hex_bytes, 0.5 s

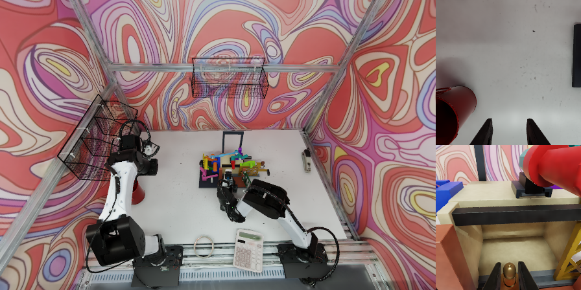R 61 836 490, 9 8 99, 100 0 -9, 16. L -291 690 426, 4 91 40, 100 -5 1, 33. Camera 890, 1 77 64, 100 -1 0

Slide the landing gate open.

8037FD814800800800FFF800800800800800800A2A
